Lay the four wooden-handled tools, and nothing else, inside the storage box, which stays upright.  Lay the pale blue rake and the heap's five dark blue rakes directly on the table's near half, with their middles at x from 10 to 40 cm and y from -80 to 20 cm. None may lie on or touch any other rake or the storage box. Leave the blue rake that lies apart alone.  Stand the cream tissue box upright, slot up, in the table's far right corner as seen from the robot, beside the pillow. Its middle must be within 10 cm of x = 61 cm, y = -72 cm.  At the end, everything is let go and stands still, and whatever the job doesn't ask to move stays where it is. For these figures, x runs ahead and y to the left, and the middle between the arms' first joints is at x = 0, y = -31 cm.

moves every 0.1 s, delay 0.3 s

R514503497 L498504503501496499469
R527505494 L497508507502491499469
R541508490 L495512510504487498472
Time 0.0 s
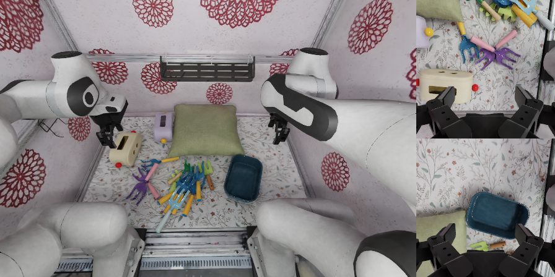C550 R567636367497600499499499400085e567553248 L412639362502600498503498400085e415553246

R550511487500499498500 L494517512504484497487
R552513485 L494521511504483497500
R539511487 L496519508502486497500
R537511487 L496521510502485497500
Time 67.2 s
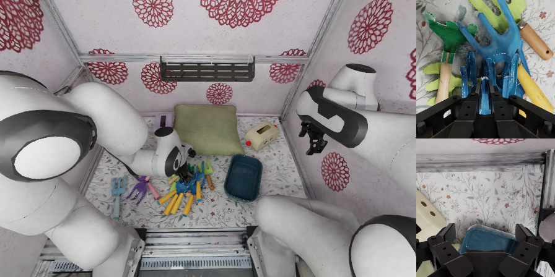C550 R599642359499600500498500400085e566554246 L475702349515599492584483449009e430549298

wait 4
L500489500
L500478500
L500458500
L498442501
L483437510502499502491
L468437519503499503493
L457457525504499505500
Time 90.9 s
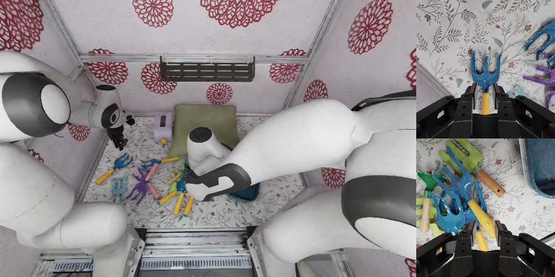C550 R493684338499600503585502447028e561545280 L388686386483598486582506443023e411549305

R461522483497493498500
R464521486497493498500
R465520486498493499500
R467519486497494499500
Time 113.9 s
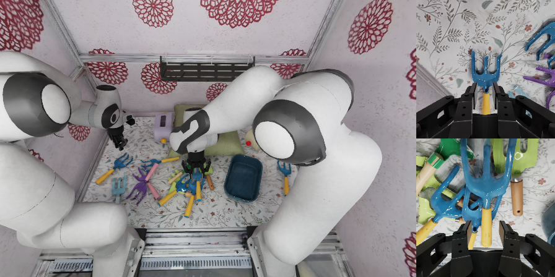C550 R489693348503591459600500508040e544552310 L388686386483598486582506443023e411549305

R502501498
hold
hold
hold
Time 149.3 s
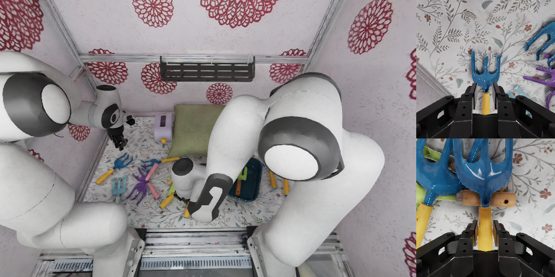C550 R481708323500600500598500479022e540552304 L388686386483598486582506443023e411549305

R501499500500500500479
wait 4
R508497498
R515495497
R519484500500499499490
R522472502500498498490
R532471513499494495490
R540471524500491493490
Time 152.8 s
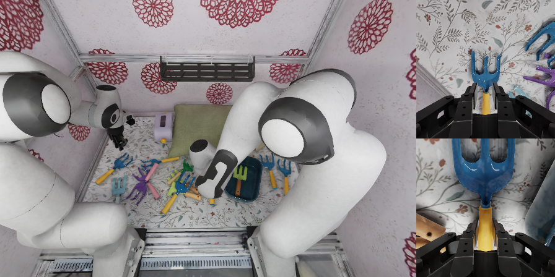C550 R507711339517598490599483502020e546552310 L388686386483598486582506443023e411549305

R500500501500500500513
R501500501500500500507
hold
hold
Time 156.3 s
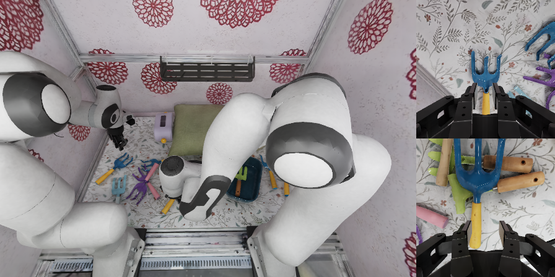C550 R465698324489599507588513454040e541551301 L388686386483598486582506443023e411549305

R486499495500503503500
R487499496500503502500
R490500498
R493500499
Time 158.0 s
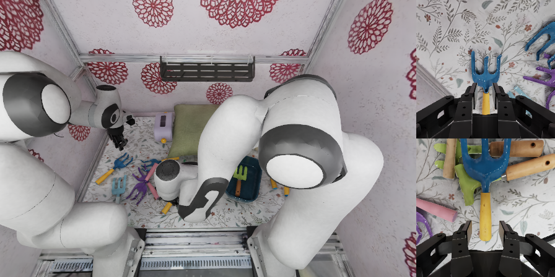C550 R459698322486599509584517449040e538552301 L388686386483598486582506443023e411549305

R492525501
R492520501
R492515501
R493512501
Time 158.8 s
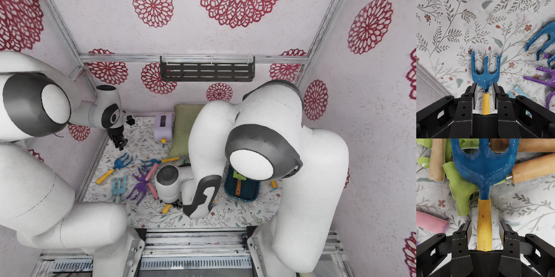C550 R458710324487599509584515449040e528558307 L388686386483598486582506443023e411549305

R496497499
R497497499
R499498499500499501460
R500499500500499501460
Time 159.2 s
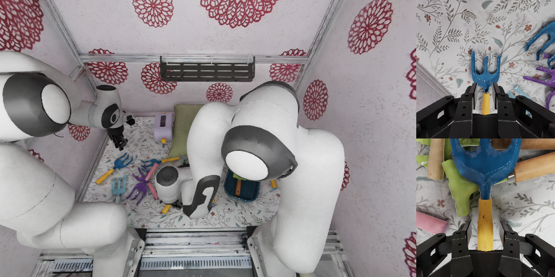C550 R458711324487599509584516449040e526559307 L388686386483598486582506443023e411549305

R501499500500500501463
R501499500500500500477
R502500499500500500478
R502500499500500500478
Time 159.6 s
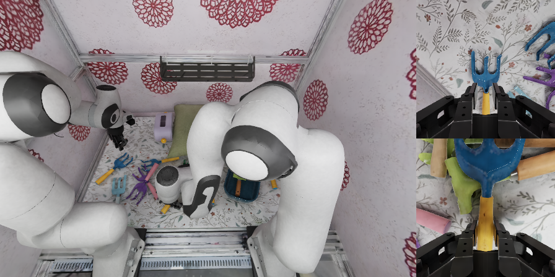C550 R457711324485599508585517449022e526559307 L388686386483598486582506443023e411549305

R502500499
R502500499
R502500499
hold
R502488500
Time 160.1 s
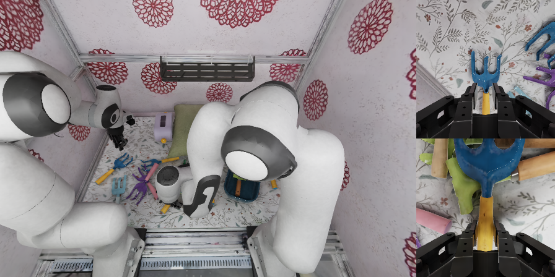C550 R457711324485599509585517449022e527559307 L388686386483598486582506443023e411549305

R501476500
R501467498499505500490
R503461498499510500490
R506467497498516500490
R508476495496520500490
R508486493495524500490
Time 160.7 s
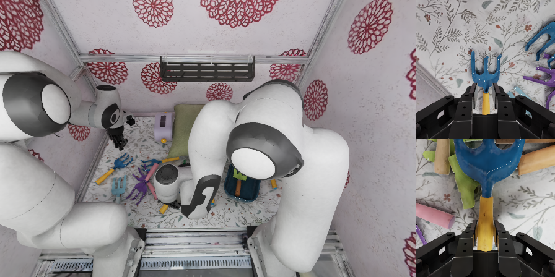C550 R455707323484598507582517446022e529558307 L388686386483598486582506443023e411549305

R507493492494526501490
R505496491494527501490
R503496490493527501490
R501495489493527501490
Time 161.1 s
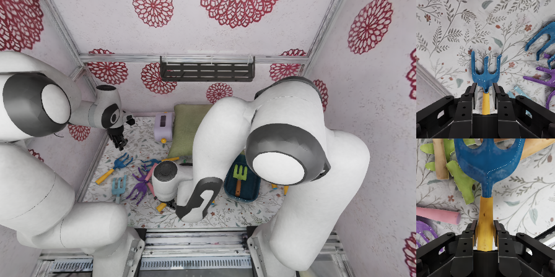C550 R456701321484598507570516430022e534554303 L388686386483598486582506443023e411549305

R500494488493527502490
R500494488494527502490
R500493488494527502490
R501493488494527502490
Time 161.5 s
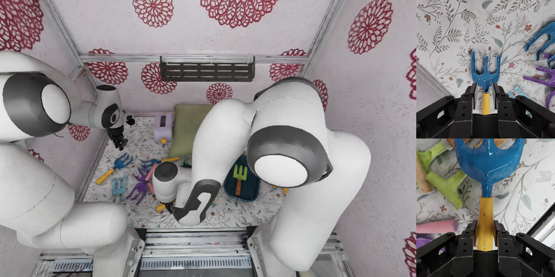C550 R456701319484599504548512413022e534554302 L388686386483598486582506443023e411549305

R501493490494527502490
R501495491493527502490
R501497491493527501490
R502506493495520501490
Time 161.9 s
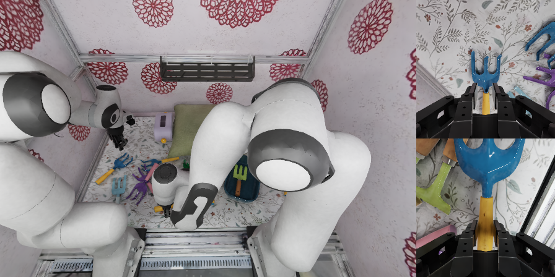C550 R456702316484599502522506403022e534554301 L388686386483598486582506443023e411549305

R501512493497513501490
R501517495498508501490
R500520496498505500490
R499519497498504500490
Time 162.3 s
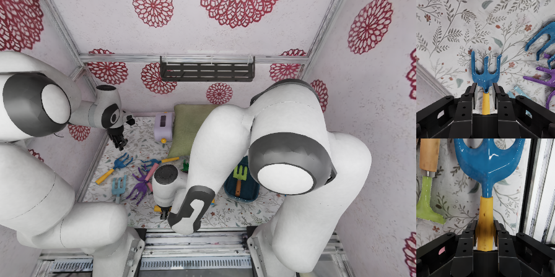C550 R456702314483598501498501400022e533554300 L388686386483598486582506443023e411549305

R498517499
R496515500
R495513500
R494513500
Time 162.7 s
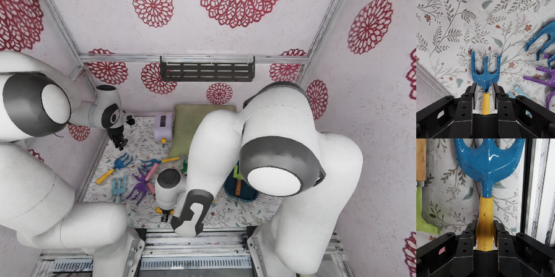C550 R457706313482598501492499400022e530555300 L388686386483598486582506443023e411549305

R494512500
R493510500
R493507500
R493505500
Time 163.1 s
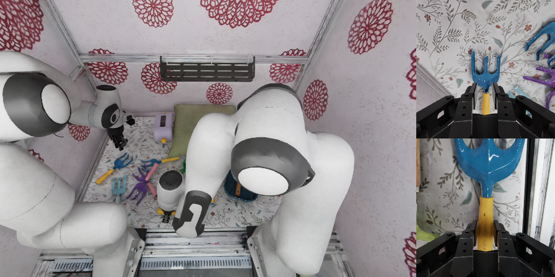C550 R458709313482598501491499400022e527557301 L388686386483598486582506443023e411549305

R493504500
R493503501
R493503501
R494503501500500500514
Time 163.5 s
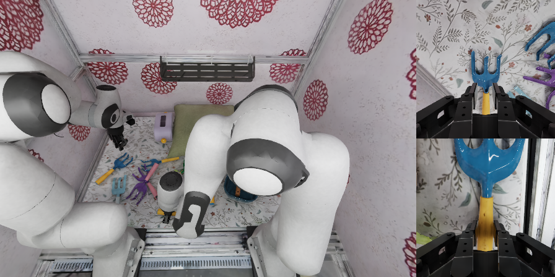C550 R458711313482598501491499400022e526558301 L388686386483598486582506443023e411549305

R496503500500500500512
R498503500500500499512
R500501499500500500505
hold
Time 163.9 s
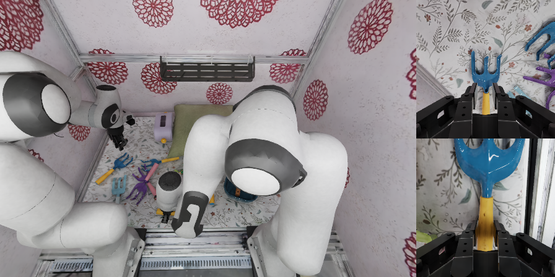C550 R457711313482598501491499400026e525559301 L388686386483598486582506443023e411549305

hold
hold
hold
hold
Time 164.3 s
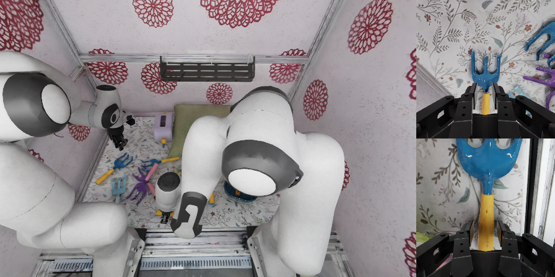C550 R456712313482598500491499400034e524559302 L388686386483598486582506443023e411549305

hold
hold
hold
hold
hold
R502499500
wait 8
R502485500
R504472500
R506453500
R509439500
R512442514501493497506
R515452527503486496506
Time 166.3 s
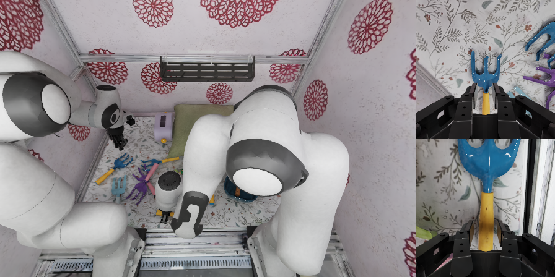C550 R456709313481598501491499400034e527557300 L388686386483598486582506443023e411549305

R515469529503485496505
R514485534502482495500
R512497536502480494500
R507502528500483495500
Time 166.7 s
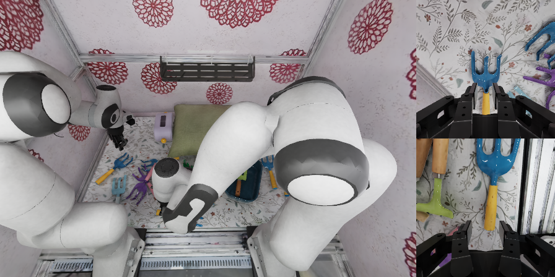C550 R458692317482598501497501400040e541550295 L388686386483598486582506443023e411549305

R504503533500481495500
R503503538501479495500
R500504533500481495500
R501505537500480495500
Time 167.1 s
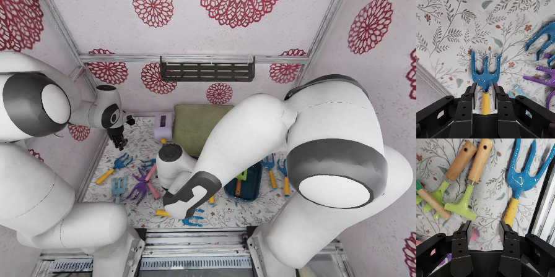C550 R462689327486599503514505401040e546548294 L388686386483598486582506443023e411549305

R501507540499478495500
R499508534499481495500
R499509538498480495500
R500509541498478495500
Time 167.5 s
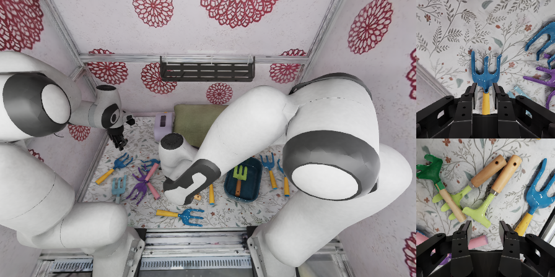C550 R465688338489599504532507405040e546548296 L388686386483598486582506443023e411549305

R498509534498481495500
R500510539498480495500
R500512541498479495500
R499512535497481496500
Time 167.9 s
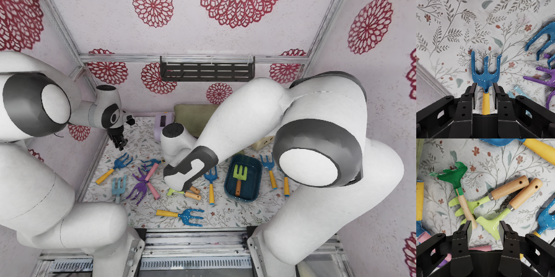C550 R467688348493600503550506413040e545549300 L388686386483598486582506443023e411549305

R499517533497483496500
R498521528497485496500
R497523524497487496500
R496523521497489497500
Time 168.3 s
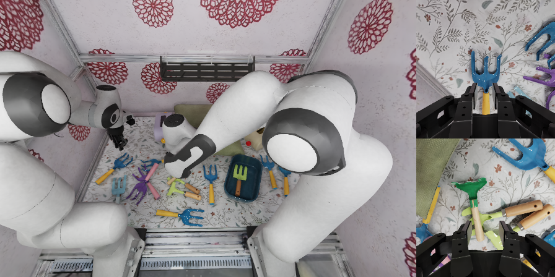C550 R469688359496600503564505424040e544551306 L388686386483598486582506443023e411549305

R495520518497490498500
R495519514497493498500
R495518510498495499500
R495517508498496499500
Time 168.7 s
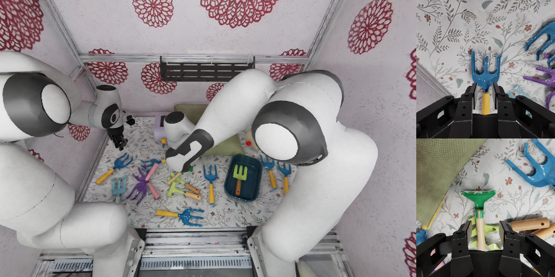C550 R470692365499600502572502431040e542553311 L388686386483598486582506443023e411549305

R494517506498496499500
R493518507499496500500
R493517507499497500500
R493515507499497500500
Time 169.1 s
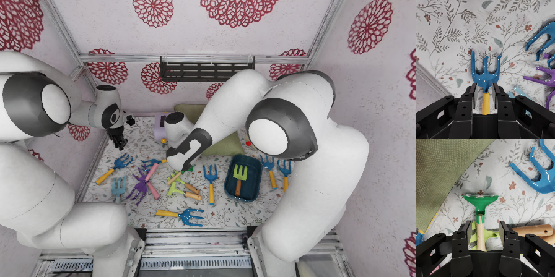C550 R471695366500600501574501433040e541555314 L388686386483598486582506443023e411549305

R493512506
R492510506
R492509506
R492509506
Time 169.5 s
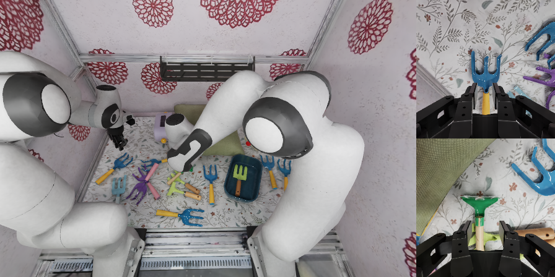C550 R471698367500600501575500434040e540556316 L388686386483598486582506443023e411549305

R493508505
R495507503
R497504502
hold
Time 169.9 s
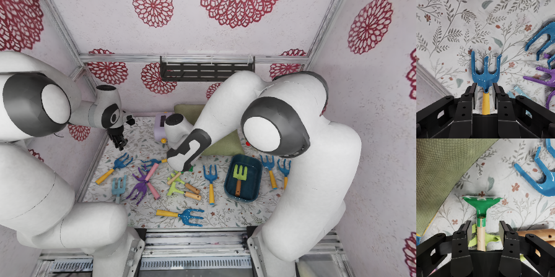C550 R470698367500600501576500435040e539557317 L388686386483598486582506443023e411549305

hold
R501497500
R502497499
R502497499
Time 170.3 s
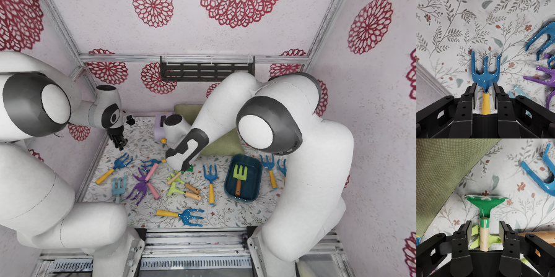C550 R469701368500600500576500435040e538559319 L388686386483598486582506443023e411549305

R502497499
R502497499
R502497499
R502497499
R502497499
R502498499
R503499498
R503500498
R503500498
R502500498
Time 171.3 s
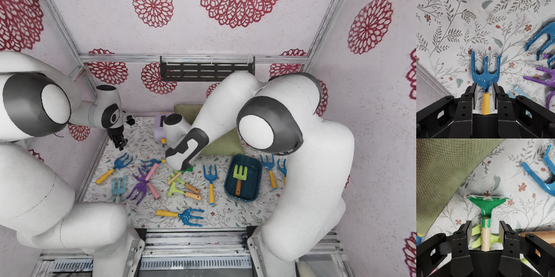C550 R468700369500600500576500436040e538559319 L388686386483598486582506443023e411549305

hold
hold
hold
hold
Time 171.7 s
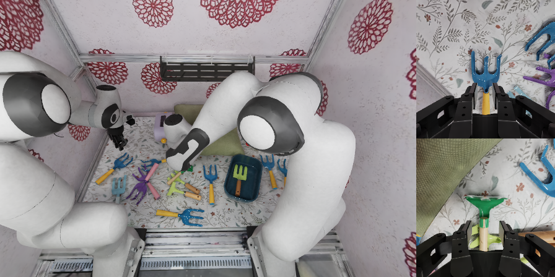C550 R469700368500600500576500436040e538558319 L388686386483598486582506443023e411549305

R497510501
R495520502500502500500
R495526503
R494532503
R493532502
R491529501
R490526502
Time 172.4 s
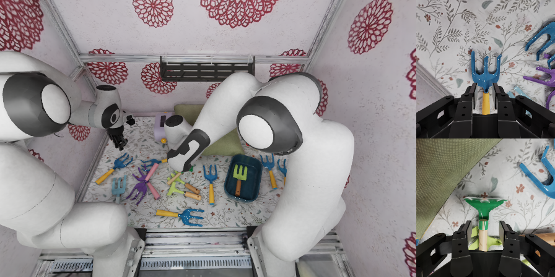C550 R470702368500600501576500435040e538559319 L388686386483598486582506443023e411549305

R489523503
R490518504
R490514504
R490511504
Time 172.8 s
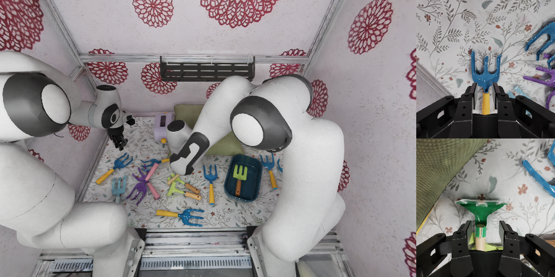C550 R471708368500600500576500435040e535562323 L388686386483598486582506443023e411549305

R490509505
R490509504
R491509503
R494508502499501500460
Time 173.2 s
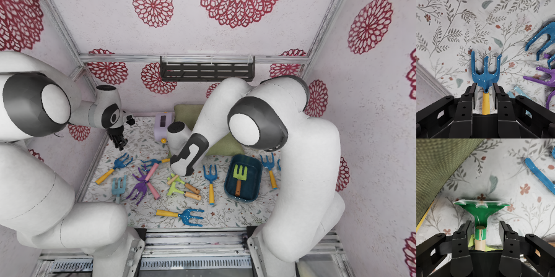C550 R470710368500600500576500435040e534563324 L388686386483598486582506443023e411549305

R497505502499501500460
R500501502500500500462
R501498501500500500477
R502498499500500500481
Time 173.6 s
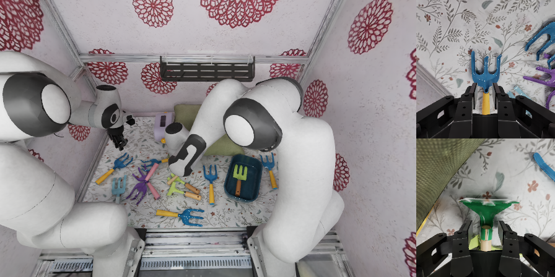C550 R468712368500600500575500434030e532565325 L388686386483598486582506443023e411549305

R502498499500500500481
R502498499500500500481
R502498499
R502498499
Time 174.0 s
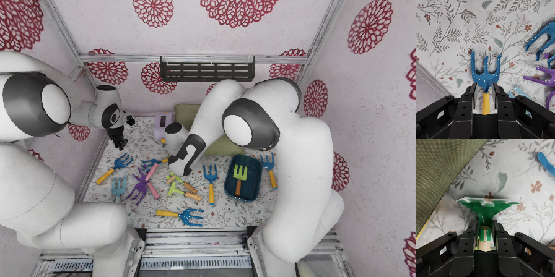C550 R467713369500600500575500434019e532565325 L388686386483598486582506443023e411549305

R502498499
R502498499
R502486499
R502474499
R502453498
R503435497
R518426494
R533425492498498500490
R548445490
R556465489498498500490
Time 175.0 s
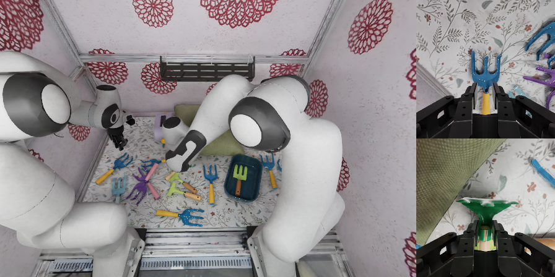C550 R467703370500600501575500433019e536561321 L388686386483598486582506443023e411549305

R558482488498498501490
R544493487497498501490
R541497488497498501490
R540497490498498502490
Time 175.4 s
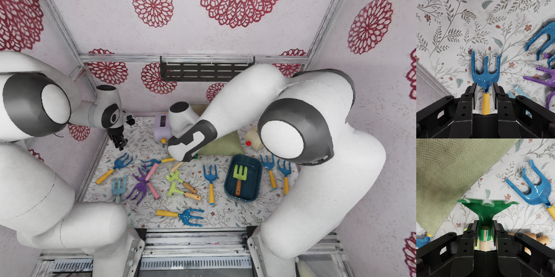C550 R478686371500600501575500434019e546552309 L388686386483598486582506443023e411549305

R544496492498498502490
R537495494
R539494495
R540494494500499503490
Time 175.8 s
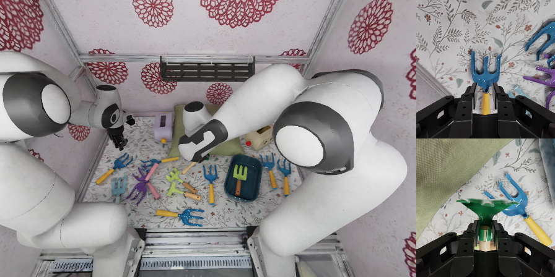C550 R491686369501600498576498435019e551549303 L388686386483598486582506443023e411549305

R545494494500498503490
R537495494500498503490
R539494494500498503490
R540494494500499503490
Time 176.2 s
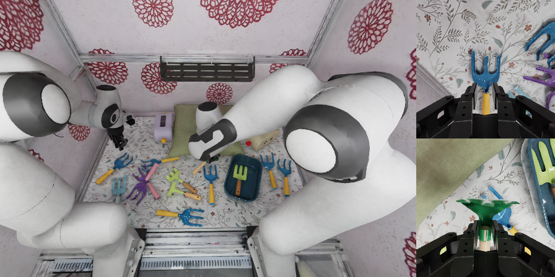C550 R503686369501600497577497436019e555547299 L388686386483598486582506443023e411549305

R544495494500498503490
R536495495500499503490
R538495495500499503490
R539495495500499503490
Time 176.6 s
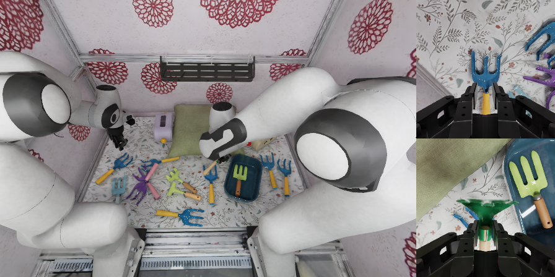C550 R515686368501600496577497437019e558546295 L388686386483598486582506443023e411549305

R543496494500498504490
R535496494500498503490
R533498494501499503490
R528499495501499503490
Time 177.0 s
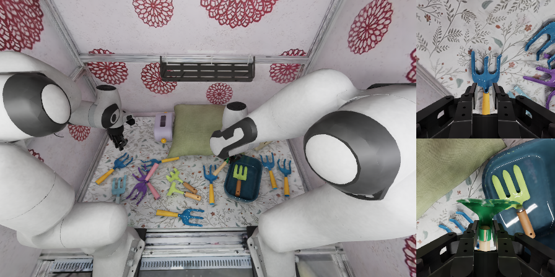C550 R528686368500600495578497437019e561545291 L388686386483598486582506443023e411549305

R526500496501498503490
R524500496501498503490
R521500497501498503490
R516499497
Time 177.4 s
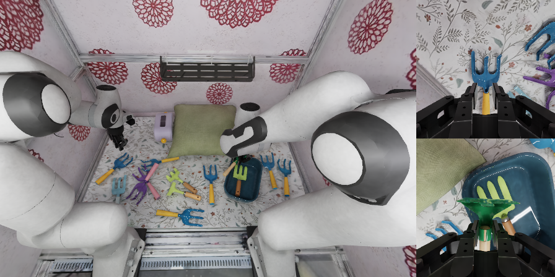C550 R538687367499600495578497438019e564545288 L388686386483598486582506443023e411549305

R511500498
R507502498
R506504498
R506506498
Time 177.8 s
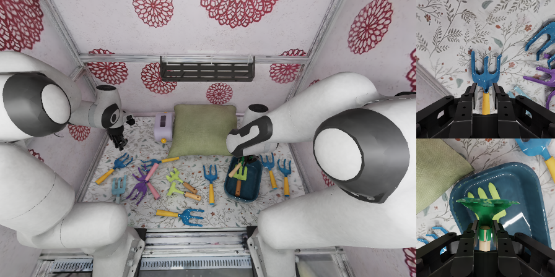C550 R544688367498600494579498438019e565545288 L388686386483598486582506443023e411549305

R506507498
R505507499
R504506500
R503505501
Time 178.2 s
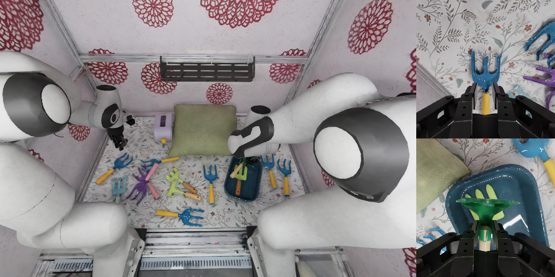C550 R546689366498600495579499438019e565545288 L388686386483598486582506443023e411549305

R502504501
R501504501
R501504501
R501504501
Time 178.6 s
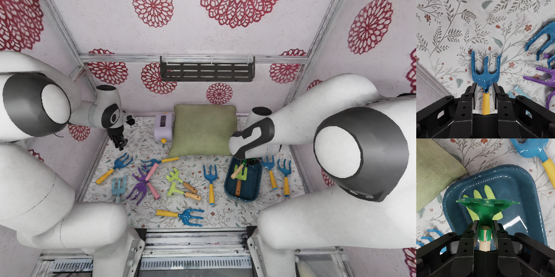C550 R547689366498600496579499438019e566545288 L388686386483598486582506443023e411549305

R500503501
hold
hold
hold
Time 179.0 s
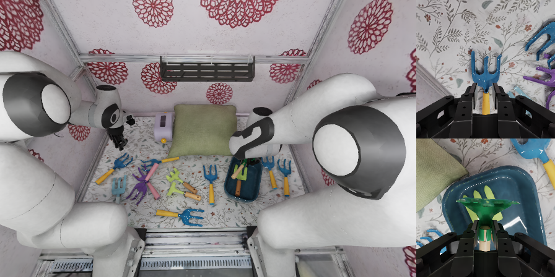C550 R547690366497600496579500439019e565545289 L388686386483598486582506443023e411549305

R499498501
R499498501
R499498501
R499498501
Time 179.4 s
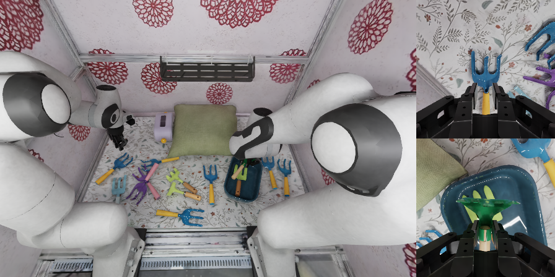C550 R547691366497600495579500439019e565545290 L388686386483598486582506443023e411549305

R499498501
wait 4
R499510499
R499521499500500499490
R499535499
R499546499501500498490
R499547497
